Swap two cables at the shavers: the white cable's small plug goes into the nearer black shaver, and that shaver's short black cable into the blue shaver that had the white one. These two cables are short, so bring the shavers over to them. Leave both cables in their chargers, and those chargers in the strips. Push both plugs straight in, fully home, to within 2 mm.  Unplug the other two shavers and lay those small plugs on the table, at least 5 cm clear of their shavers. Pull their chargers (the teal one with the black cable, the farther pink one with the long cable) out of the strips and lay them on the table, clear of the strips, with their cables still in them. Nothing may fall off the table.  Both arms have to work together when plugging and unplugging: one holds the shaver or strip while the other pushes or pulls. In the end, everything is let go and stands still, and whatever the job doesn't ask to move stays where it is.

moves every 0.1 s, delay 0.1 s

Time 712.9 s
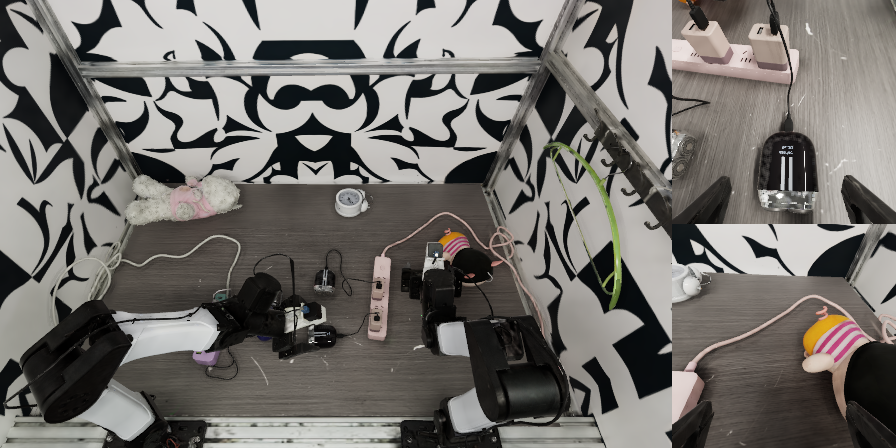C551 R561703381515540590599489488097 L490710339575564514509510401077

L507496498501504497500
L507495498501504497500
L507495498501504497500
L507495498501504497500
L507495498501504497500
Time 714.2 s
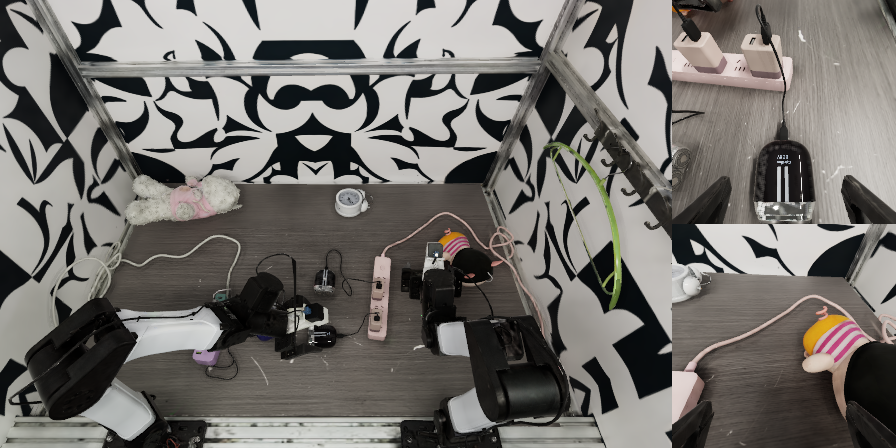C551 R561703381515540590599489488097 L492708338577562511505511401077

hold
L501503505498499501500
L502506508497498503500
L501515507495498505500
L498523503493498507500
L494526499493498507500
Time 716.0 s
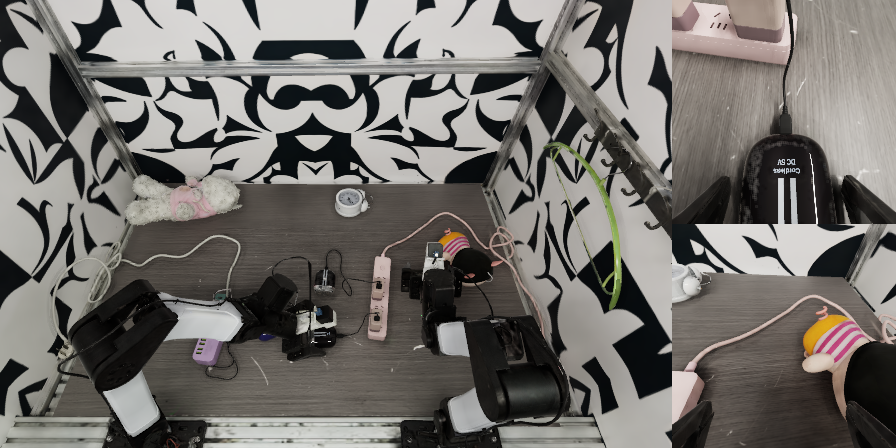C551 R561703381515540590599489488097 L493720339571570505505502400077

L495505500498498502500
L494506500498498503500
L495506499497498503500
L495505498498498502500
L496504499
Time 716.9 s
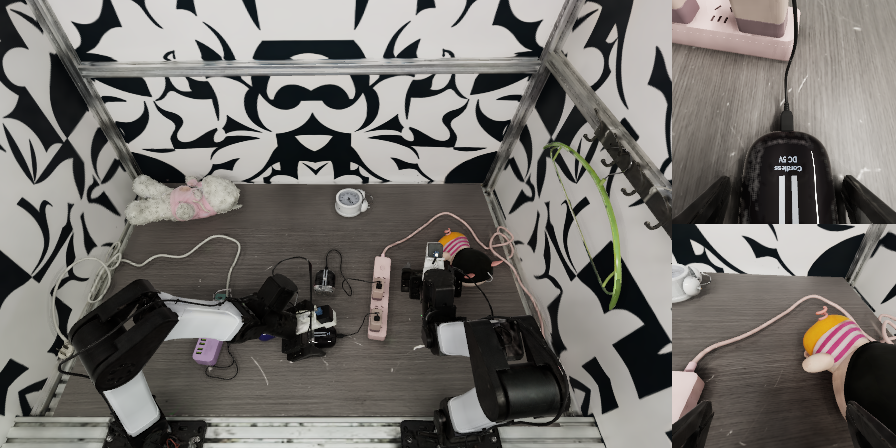C551 R561703381515540590599489488097 L493721340570571505506501400077

L498502499
L498501499
hold
hold
hold
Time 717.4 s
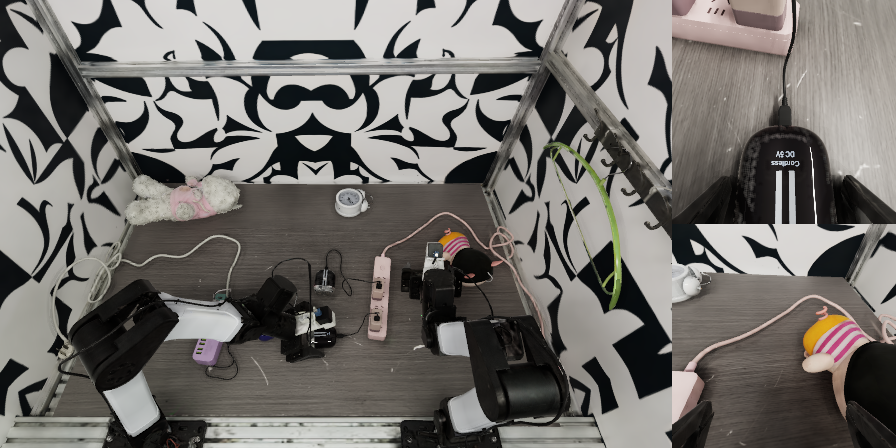C551 R561703381515540590599489488097 L492722339570571505506501400077

hold
R494487495500495500460 L501499500500501500460
R488474490499490501460 L501499500500501500460
R483463487499485501460 L501499500500501500460
R480462485498483501472 L501499500500501500460
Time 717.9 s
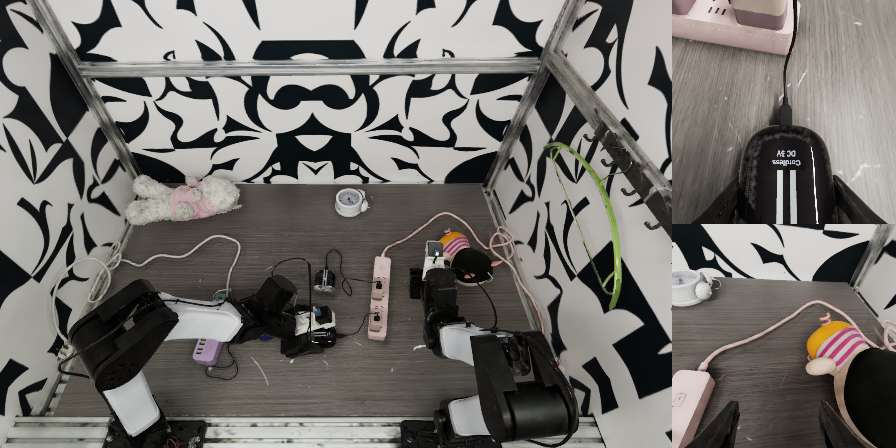C551 R558694379508537593599490495049 L492722339570571505507501400057

R478470484494482500481 L501499500500501500460
R477478482491481499495 L501499500500501500460
R476480480491480499500
R475479478491478499500
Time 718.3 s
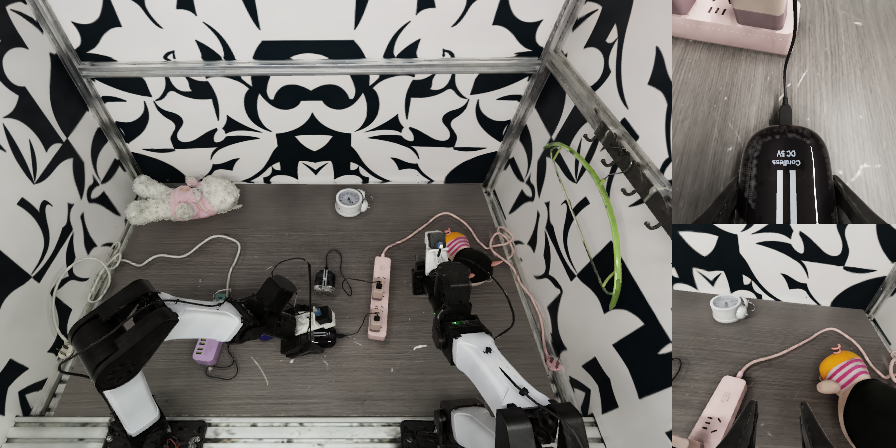C551 R552681375493536593599490511031 L492722339570571505506501400057

R478485481492481500500
R475485479492479500500
R472487477492477500500
R469487473493474500500 L501492500501500498490
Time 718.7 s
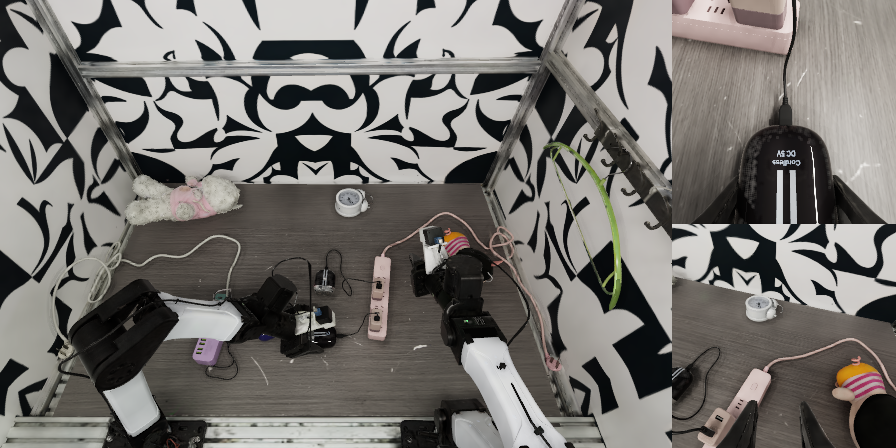C551 R546674370476540588595491530031 L492722339569572505506500400057

R467487472494472500500 L501485500503500497490
R466490471495471500500 L502479500504500496490
R466492470495471500500 L502473500504501494490
R466492469495471500500 L503467500504502493490
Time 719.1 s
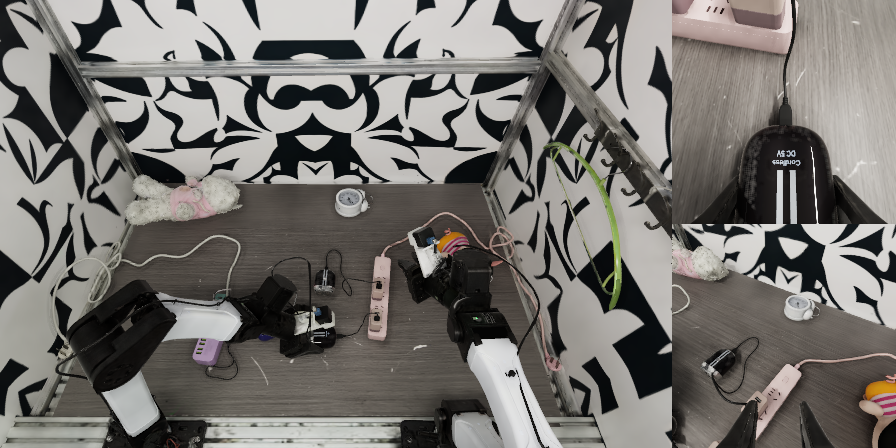C551 R537670363454544578584493554031 L492720339570572505506500400057

R467490469496471500500 L504466499504503493490
R467489469496471500500 L505466498503504494490
R467492468496470500500 L506464498502505494490
R466499467495470500500 L508462499502505493490
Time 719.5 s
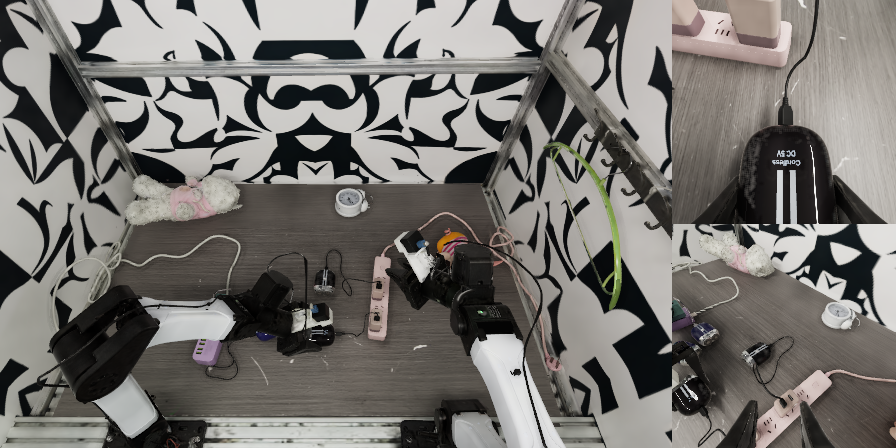C551 R529666356437545563568493573031 L491715338571571503504500400057

R465503466495470500500 L508461499503505492490
R466511465495470500500 L507461498503505492490
R468515466496471500500 L507462498502505493490
R470521468496472501500 L507462499502505493490
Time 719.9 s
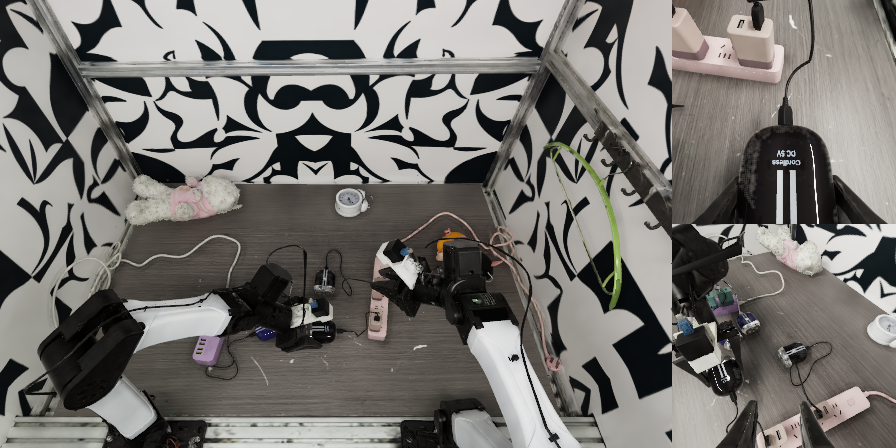C551 R519670349423549542545495589031 L492708337572569500501499400057

R474522470497475501500 L507464499503505493490
R478523473497479501500 L505467498503505493490
R486518478497485501500 L505473498503504494490
R488515481497487501500 L505474499503503494490
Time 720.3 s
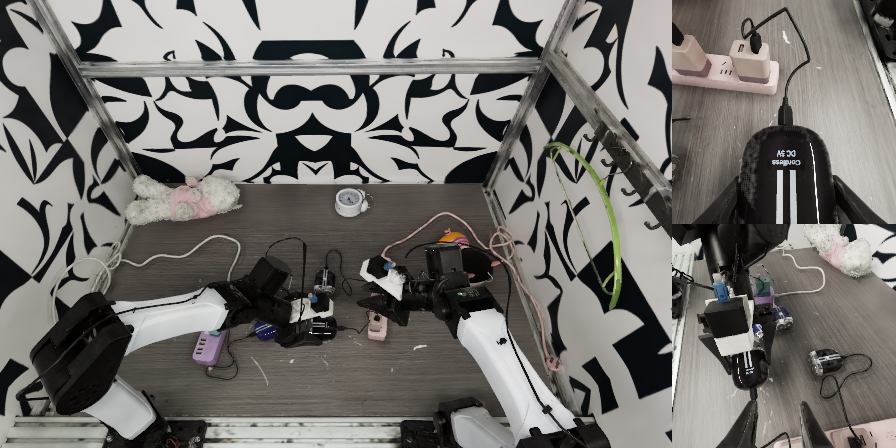C551 R512676343417550525526496596031 L492703337573568497497498400057

R489513484497489501500 L506475500503503493490
R488515483496489501500 L506474501503502493490
R490514484495490501500 L507473501504502493490
R492511486496491502500 L507473502504502493490
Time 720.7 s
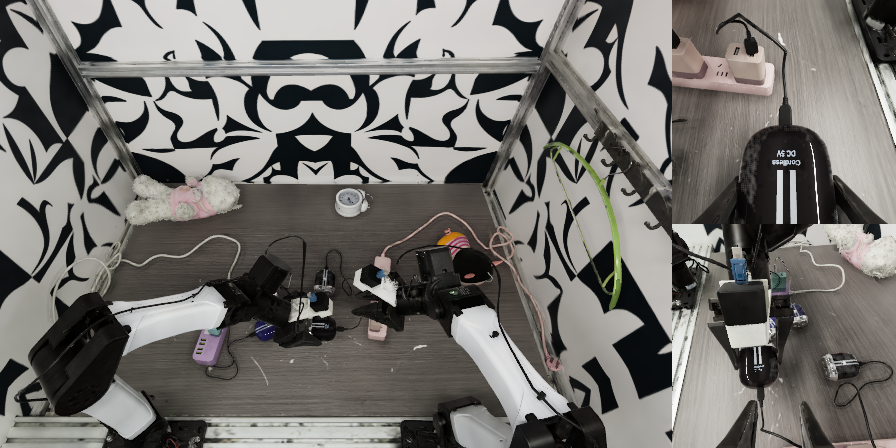C551 R510679340416551518518496598031 L492702336573568495496497400057

R492509487497492502500 L507473502505502493490
R492509486497492502500 L506475501504502493490
R492509486496492502500 L506475501504502494490
R493508487496493502500 L506476501504502494490
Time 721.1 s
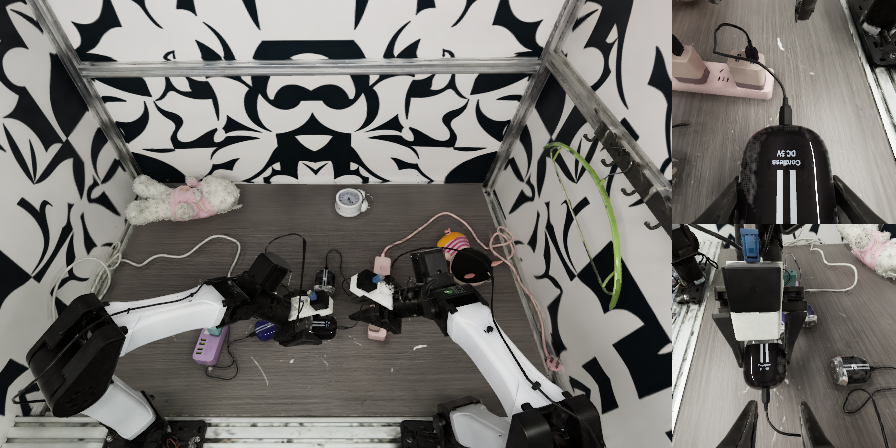C551 R508681339415551513513496599031 L492701336574567494495496400057

R494506488496494501500 L506477502505502494490
R496504489496495502500 L505479502505502494490
R497503490496496502500 L505479501504502494490
R497503491496497502500 L505479502504501493490
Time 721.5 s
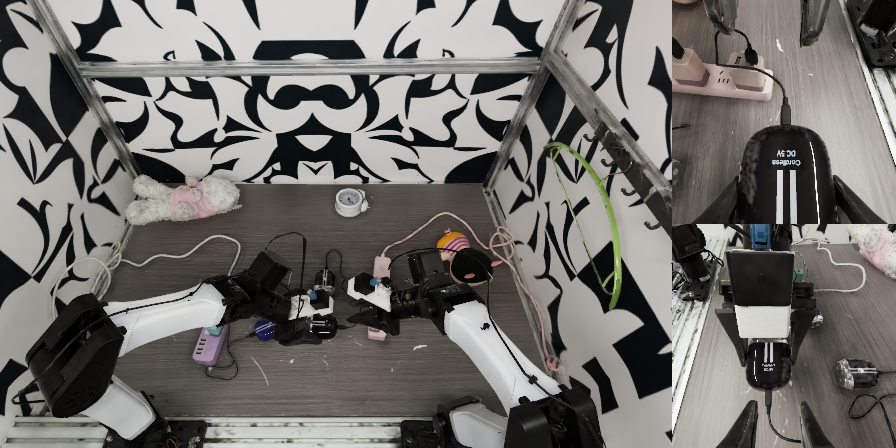C551 R508682338415551511510496599031 L492700336574567494495497400057

R498502491496497502500 L506479502504501493490
R498502491496497502500 L506481502504501494490
R498502491496498501500 L505487503503501496490
R499503493496498500500 L504493503502500497490
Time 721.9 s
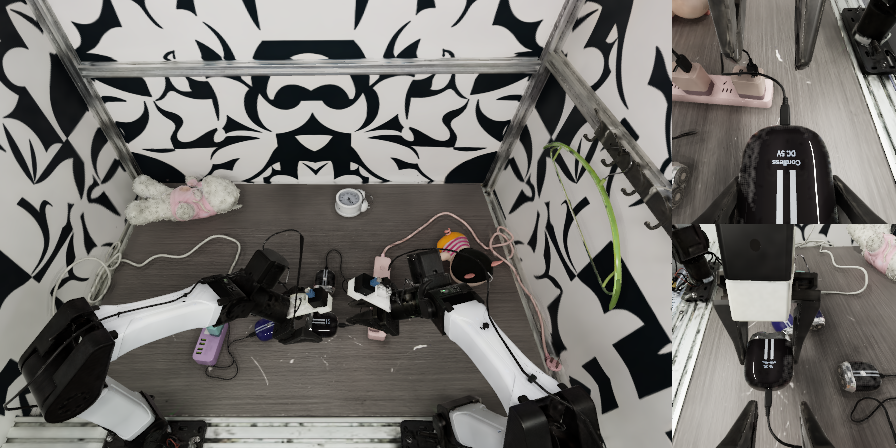C551 R507682338414550509509496600031 L493695336577564495494499400057

R499503495497499500500 L502498502
R500501497
L500502500
L499503499
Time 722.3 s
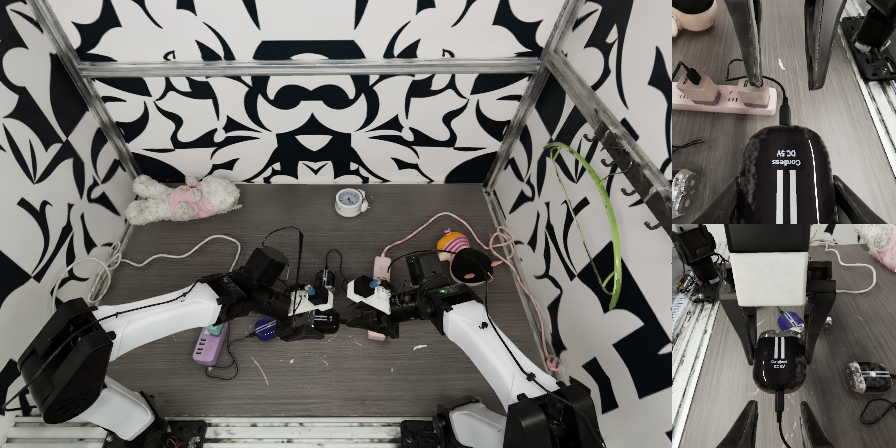C551 R507683336414550507508499600031 L494694337578562496493501400057

L499503499
L498504498
L498504498
L498504498
L498504498
L498503498
